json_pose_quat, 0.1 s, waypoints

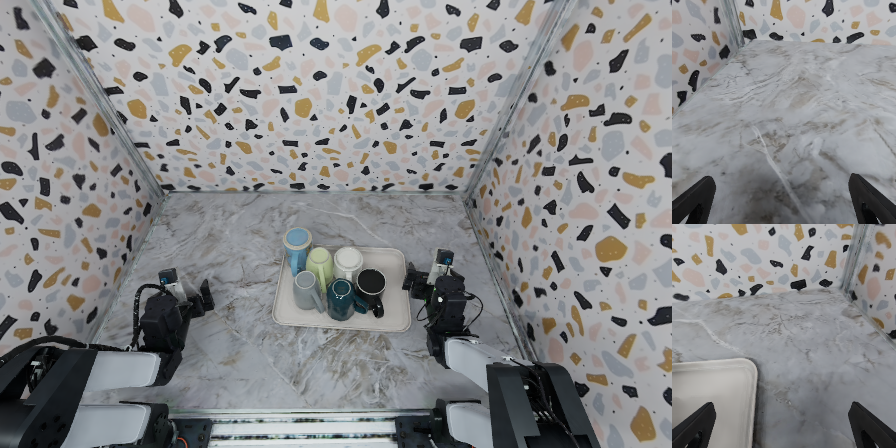R 355 -322 111, 94 -12 -32, -14 -99 -3, 95. L 324 327 68, 91 22 -35, 23 -97 -1, 95. Camera -59 -55 792, 64 -2 -77, -1 -100 2
{"right": {"position": [0.355, -0.322, 0.111], "rotation": [0.028, 0.811, -0.068, 0.580], "gripper": 0.095}, "left": {"position": [0.324, 0.327, 0.068], "rotation": [0.071, -0.816, -0.095, -0.566], "gripper": 0.095}}

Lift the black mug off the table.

{"right": {"position": [0.355, -0.307, 0.111], "rotation": [-0.021, 0.877, -0.146, 0.457]}}
